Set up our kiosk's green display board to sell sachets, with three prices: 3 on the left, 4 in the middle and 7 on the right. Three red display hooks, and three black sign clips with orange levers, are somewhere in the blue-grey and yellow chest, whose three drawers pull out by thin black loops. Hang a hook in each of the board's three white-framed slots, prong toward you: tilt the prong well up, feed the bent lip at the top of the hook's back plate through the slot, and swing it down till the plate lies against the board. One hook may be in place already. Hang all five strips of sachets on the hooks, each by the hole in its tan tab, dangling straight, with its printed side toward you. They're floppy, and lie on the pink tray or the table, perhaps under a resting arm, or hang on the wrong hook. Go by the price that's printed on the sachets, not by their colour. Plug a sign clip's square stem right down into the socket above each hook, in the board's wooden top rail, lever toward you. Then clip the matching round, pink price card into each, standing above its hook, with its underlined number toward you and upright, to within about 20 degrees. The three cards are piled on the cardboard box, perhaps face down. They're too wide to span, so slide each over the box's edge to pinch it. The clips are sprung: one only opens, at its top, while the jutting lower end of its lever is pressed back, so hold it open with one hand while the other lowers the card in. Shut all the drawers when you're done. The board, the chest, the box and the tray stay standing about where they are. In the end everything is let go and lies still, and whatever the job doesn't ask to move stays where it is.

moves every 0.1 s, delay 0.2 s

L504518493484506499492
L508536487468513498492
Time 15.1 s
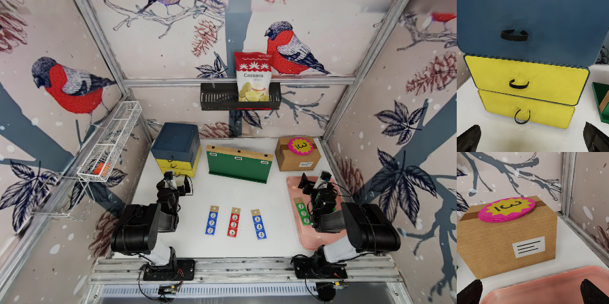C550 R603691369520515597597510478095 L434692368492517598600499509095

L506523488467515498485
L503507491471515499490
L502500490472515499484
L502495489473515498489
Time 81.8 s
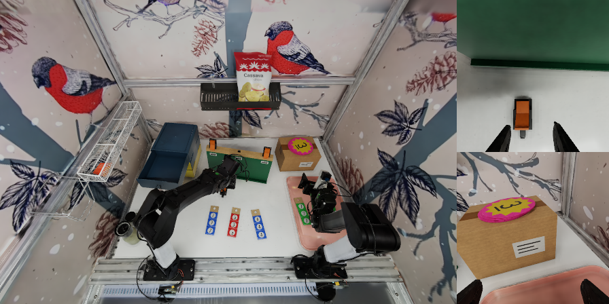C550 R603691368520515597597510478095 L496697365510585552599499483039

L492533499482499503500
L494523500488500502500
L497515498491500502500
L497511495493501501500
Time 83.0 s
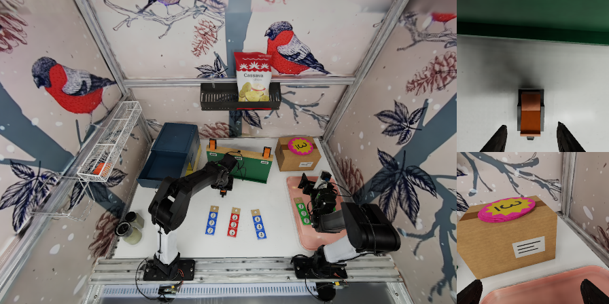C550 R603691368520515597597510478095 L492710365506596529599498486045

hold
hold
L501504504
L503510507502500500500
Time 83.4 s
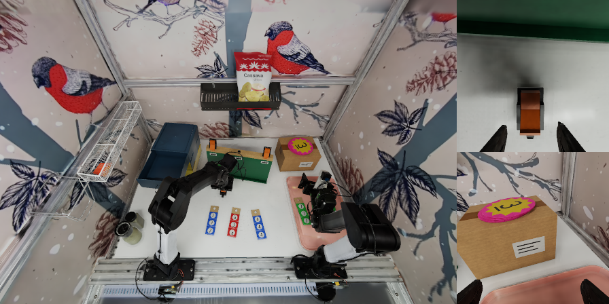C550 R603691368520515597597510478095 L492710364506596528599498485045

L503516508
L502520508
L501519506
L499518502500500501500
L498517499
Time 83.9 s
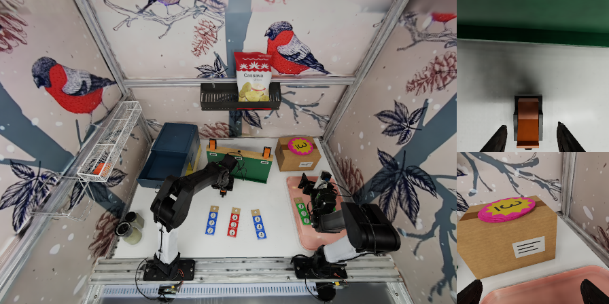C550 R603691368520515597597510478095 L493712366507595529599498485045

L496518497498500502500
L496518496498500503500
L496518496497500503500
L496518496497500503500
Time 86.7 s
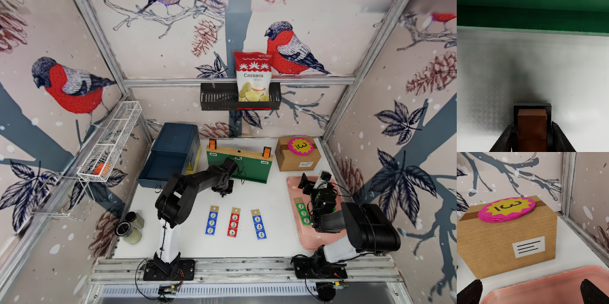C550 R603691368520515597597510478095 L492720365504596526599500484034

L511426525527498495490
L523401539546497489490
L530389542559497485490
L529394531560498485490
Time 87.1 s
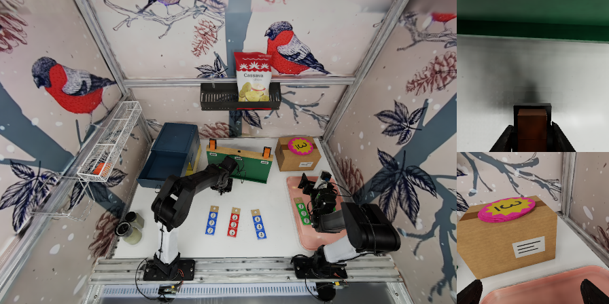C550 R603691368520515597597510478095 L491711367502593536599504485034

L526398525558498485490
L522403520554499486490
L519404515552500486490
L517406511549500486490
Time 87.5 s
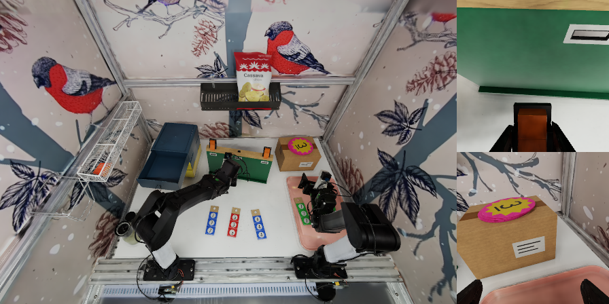C550 R603691368520515597597510478095 L498689372511564576599501485034

L516407507547501486490
L514411504545501486490
L512414500543502486490
L511423499539502488490
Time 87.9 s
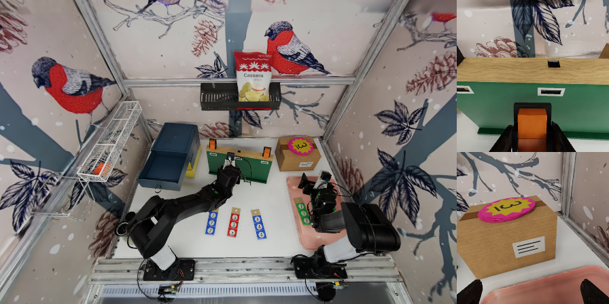C550 R603691368520515597597510478095 L503674374516529594598501483034

L512435498535502489490
L513463500524502494490
L514485501515503498490
L510490500509503498490
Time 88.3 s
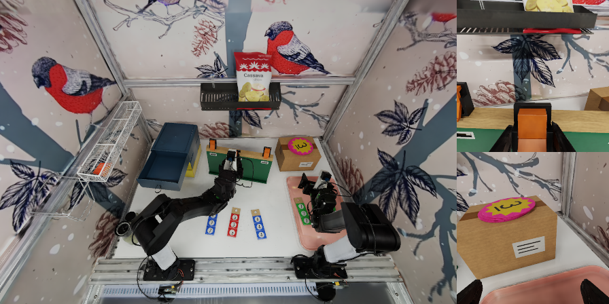C550 R603691368520515597597510478095 L506658376518495598598500482034

L508487498507503498490
L506482496506503497490
L505482496506503496490
L505484496505503497490
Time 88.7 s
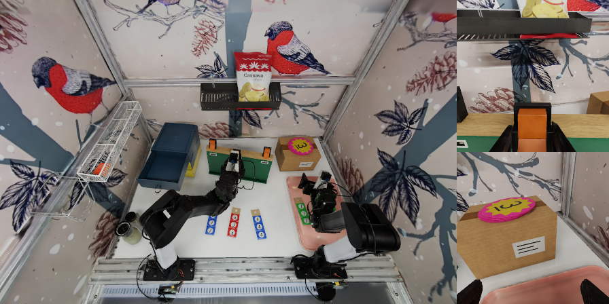C550 R603691368520515597597510478095 L507660377518492598598502482034

L505484496505503497490
L505487497504502497490
L505489497503502498490
L504492498502502498490
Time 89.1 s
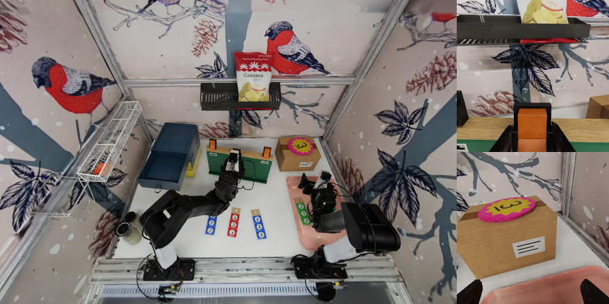C550 R603691368520515597597510478095 L508658376518489598598501482034

L502494499
L501494500
L500495501
L500496501
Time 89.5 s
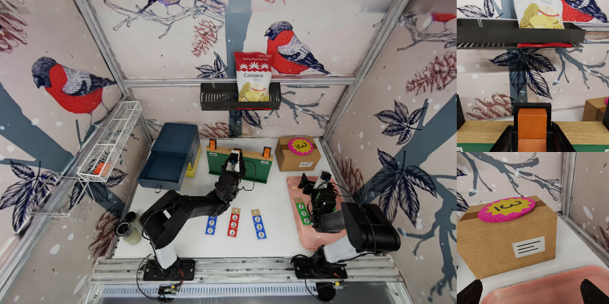C550 R603691368520515597597510478095 L509657376520487597598501480034

L500496501
L500496501
L499496501
L499498500
hold
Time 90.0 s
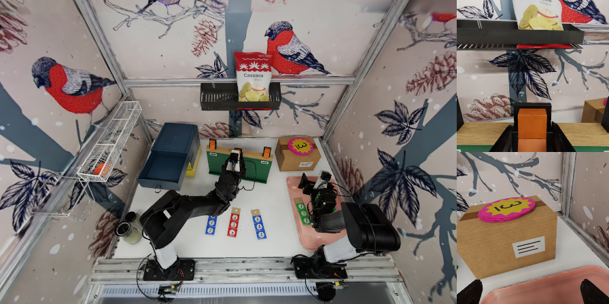C550 R603691368520515597597510478095 L509656376520487597598500480034

hold
L501491508505501499490
L503483516510501498490
L506483524512501497490
L506493530511500499490
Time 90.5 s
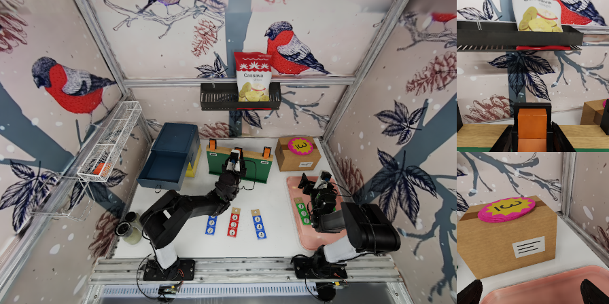C550 R603691368520515597597510478095 L510653377521483596598499478034

L506508529507500501490
L505512526505499502490
L504511517504500501490
L502515511
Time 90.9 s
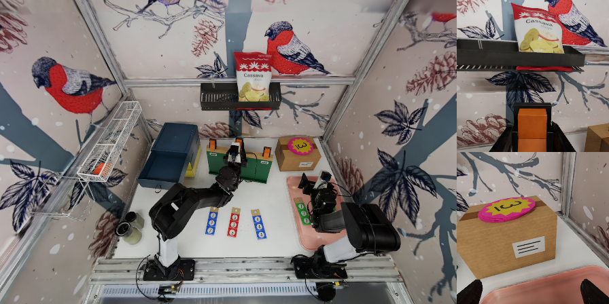C550 R603691368520515597597510478095 L511649385519473594598497479034

L501520507501499501490
L501522506
L501524507498499503490
L501522506498499503490
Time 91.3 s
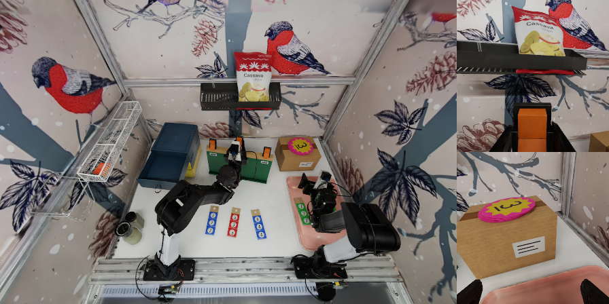C550 R603691368520515597597510478095 L511650388519470593598496479034

L500522506498499504490
L500525506497499504490
L501527507496499504490
L501527506496499504490
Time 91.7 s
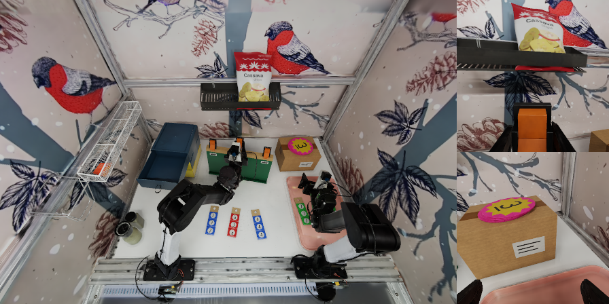C550 R603691368520515597597510478095 L511652388519470593598496479034

L501525506497499504490
L500523505497499504490
L500521505498499504490
L500519504498499503490
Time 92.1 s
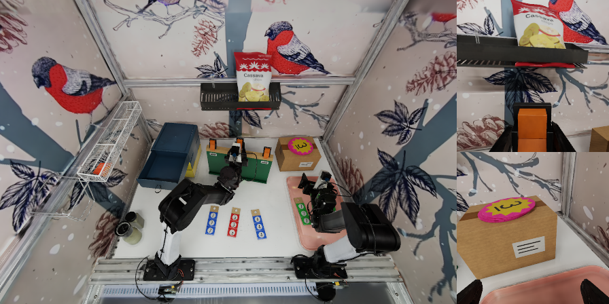C550 R603691368520515597597510478095 L512654388519471594598497479034

L500519504498499503490
L500520504497499503490
L499518504497499503490
L499511503498499503490
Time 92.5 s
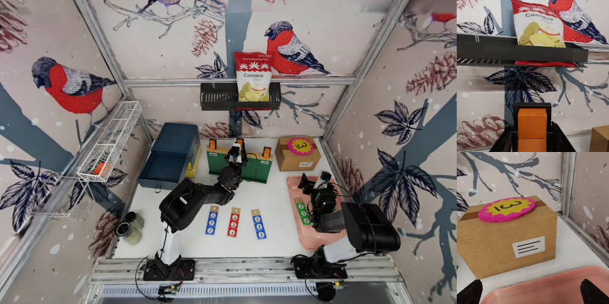C550 R603691368520515597597510478095 L512655389519471594598498479034

L498505501
L499503500
L500503499
L500503499
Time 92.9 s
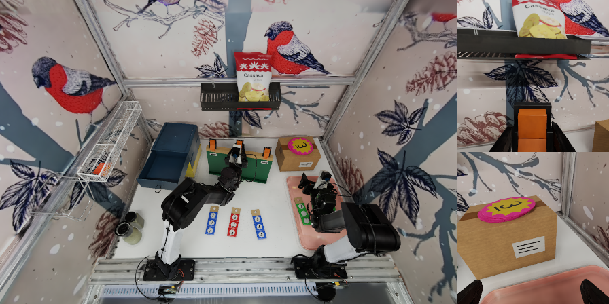C550 R603691368520515597597510478095 L512658390519473594598500480034

L500503499
L500503499
hold
hold
hold
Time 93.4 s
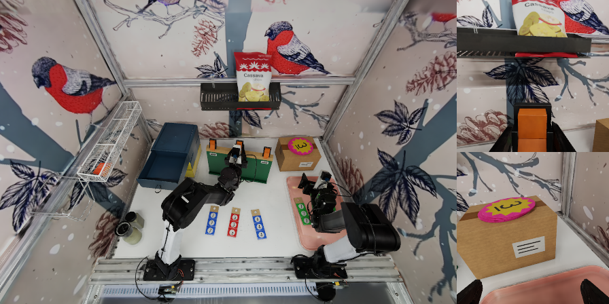C550 R603691368520515597597510478095 L511659390519473595598500480034

hold
L500501499501500499490
L499502498502500498490
L499505498
L500508498
L500508499
L500508499500500499490
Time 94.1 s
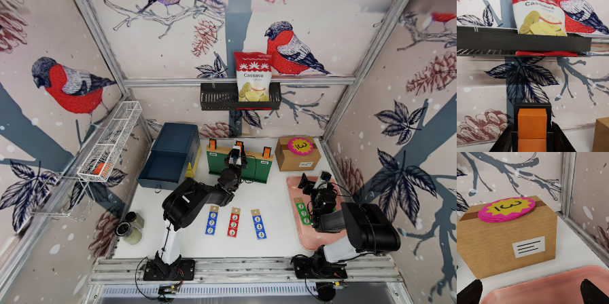C550 R603691368520515597597510478095 L511660389519473594598500480034

L500507500
L500506499500500500490
L500504500
L501504500
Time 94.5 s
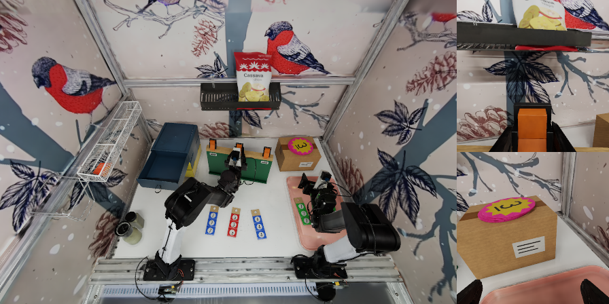C550 R603691368520515597597510478095 L511663389519473594598500480034

L501504500
L501504500
L501502501
L501500501
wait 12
L500499501499500500514
L500498501499500500513
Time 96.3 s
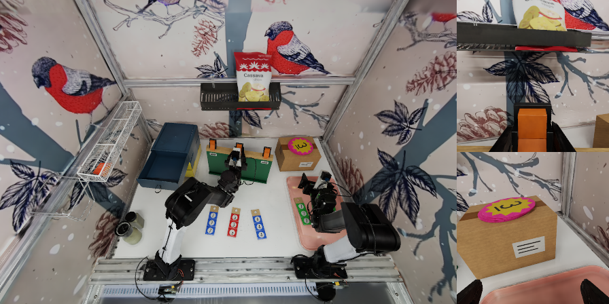C550 R603691368520515597597510478095 L511663389519473594598500480034

L500498500499500499510
L499493499
L494488483502499497500
L489487468501497497500
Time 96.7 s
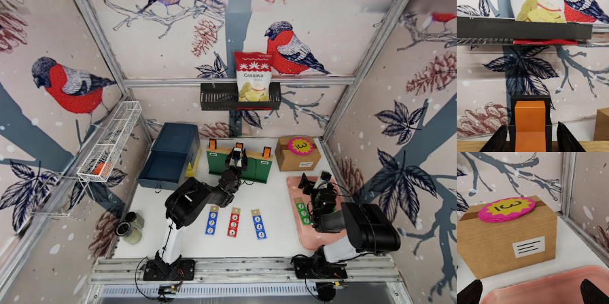C550 R603691368520515597597510478095 L512665390520476595598502480046

L477490452496497499500
L469488443493498501500
L457485442491498502505
L451487444488497502505
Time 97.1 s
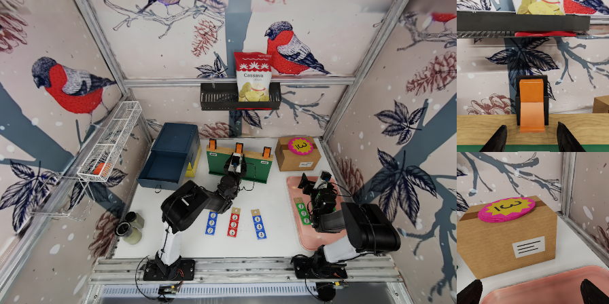C550 R603691368520515597597510478095 L509668381520483597598504481046

L452496447486498503506
L456504449485500504500
L456514455483501505500
L454521460482502506500
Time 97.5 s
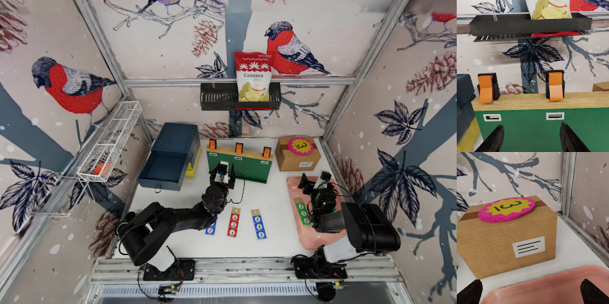C550 R603691368520515597597510478095 L495661363519493598598506482052

L453525465481503505500
L454527467481504504500
L457529467480506503500
L462531465479509502500
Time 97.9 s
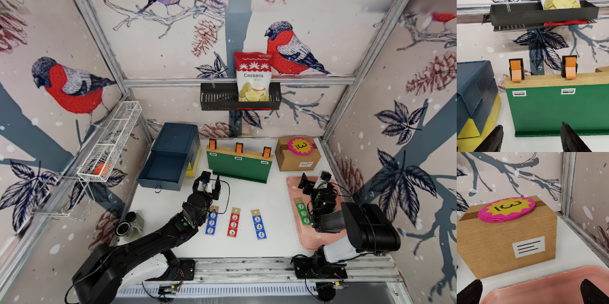C550 R603691368520515597597510478095 L477660349519507598598506480053

L466526465481511500500
L470520465483513498500
L476506470489513497500
L482491474495513495500
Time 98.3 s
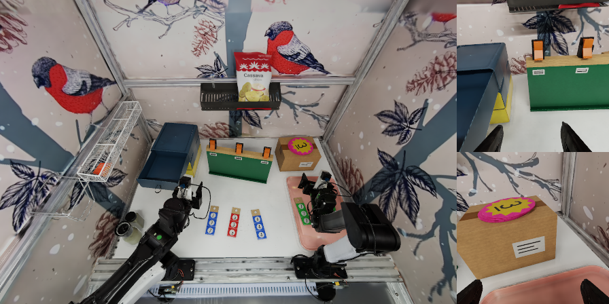C550 R603691368520515597597510478095 L462662341521518596597504478053

L487484481500514497500
L489481486504513499500
L487484492505513502500
L486486496506513505500
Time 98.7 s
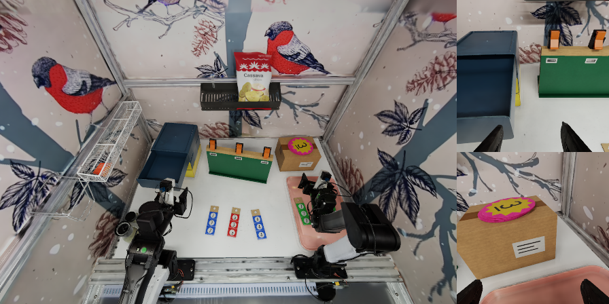C550 R603691368520515597597510478095 L449661335521524595598499478053

L471492505504508508500
L460497512502505509500
L453504516501500509500
L452505518502496509500
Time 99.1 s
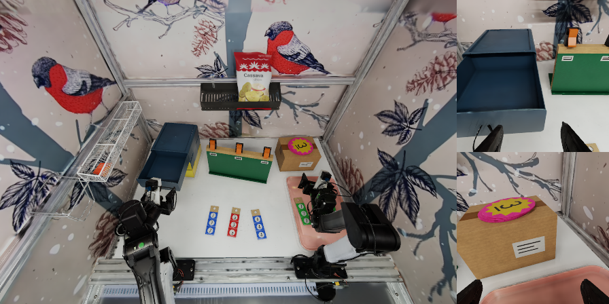C550 R603691368520515597597510478095 L436662336518527595598500481053

L466506518507495509500
L476507519509493509500
L486504527510493506500
L491497536509492504500
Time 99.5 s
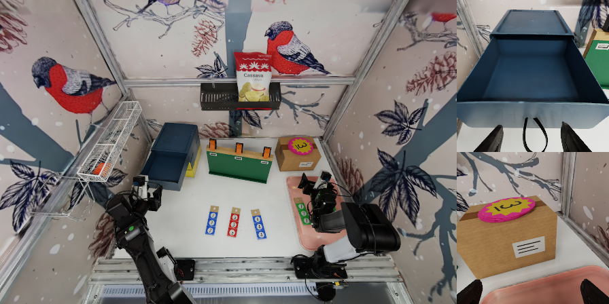C550 R603691368520515597597510478095 L420671341510534594599500489053

L497487545509495503500
L498487548508495502500
L499484549508496502500
L500477550510497502500
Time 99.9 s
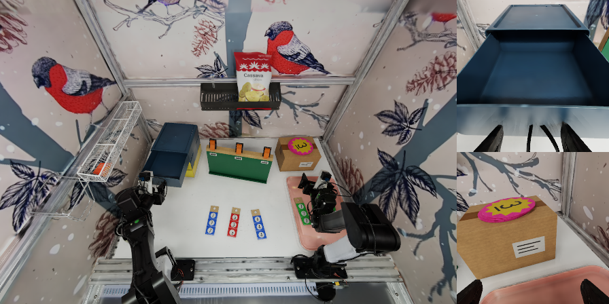C550 R603691368520515597597510478095 L422676351510535593599500489053

L500472551511497503500
L502474551510498502500
L503476549510498502500
L504478547509499501500
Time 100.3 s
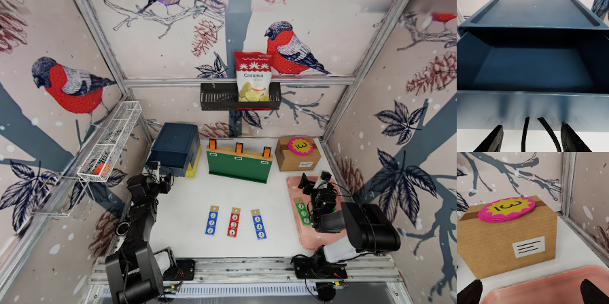C550 R603691368520515597597510478095 L424679365511539592599499489053

L503479541509499501500
L503480537508500500500
L504480531508500500500
L505482528507501500500
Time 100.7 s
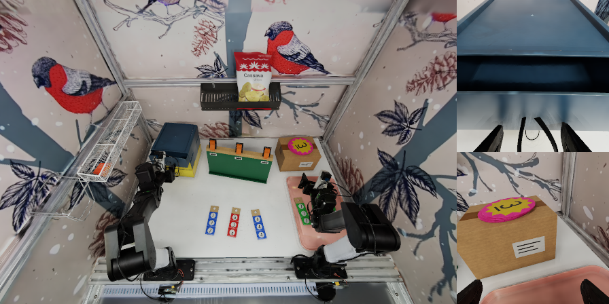C550 R603691368520515597597510478095 L427679378512539591599499488053

L503482520507500500500
L502481513508500500500
L501482508508500500500
L501482507508500500500
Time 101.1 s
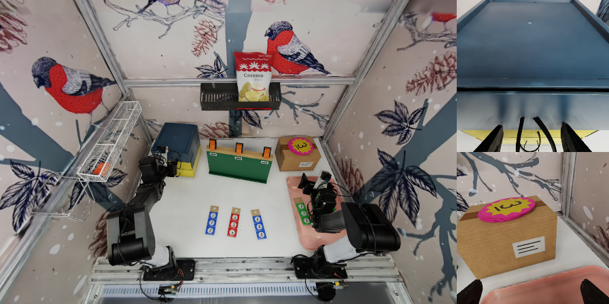C550 R603691368520515597597510478095 L428679384513540591599499487053

L501482507508500500500
L501482507508500500500
L501483506507500500500
L500486505506500501500
